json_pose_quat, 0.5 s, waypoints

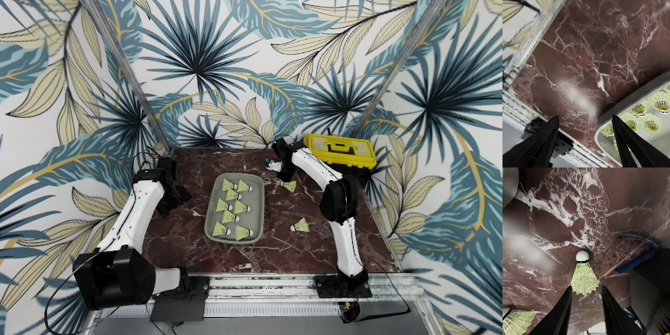R 452 -137 92, 18 -15 -97, 84 -49 23, 41. L 261 344 159, 12 11 -99, 70 -72 0, 74. Camera -43 58 798, 62 -2 -78, -1 -100 2
{"right": {"position": [0.452, -0.137, 0.092], "rotation": [0.110, 0.863, 0.491, 0.041], "gripper": 0.041}, "left": {"position": [0.261, 0.344, 0.159], "rotation": [0.030, -0.923, -0.376, -0.076], "gripper": 0.074}}

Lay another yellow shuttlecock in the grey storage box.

{"right": {"position": [0.467, -0.130, 0.011], "rotation": [0.105, 0.863, 0.492, 0.051], "gripper": 0.042}, "left": {"rotation": [0.031, -0.923, -0.376, -0.076]}}
